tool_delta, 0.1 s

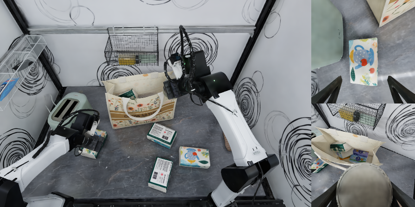R 79 500 514, -34 67 67, 89 -1 46, 79. L -305 765 409, -9 90 44, 95 21 -24, 94. Camera 879, 0 77 64, 100 -1 0

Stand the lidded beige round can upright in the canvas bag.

R529477506509506490495 L500500500500500500501
